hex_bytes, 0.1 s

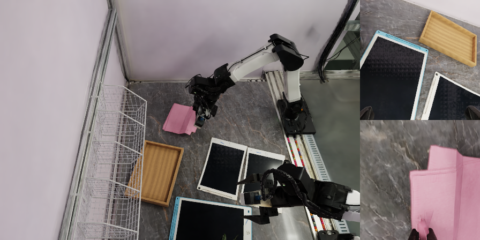R 80 974 749, -33 93 -14, -91 -28 32, 9. L 193 821 326, -77 62 16, -6 -33 94, 90. Camera 1023, 0 79 61, 100 0 0

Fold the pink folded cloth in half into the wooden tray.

82D85274B800800800FFF800800800800800800000
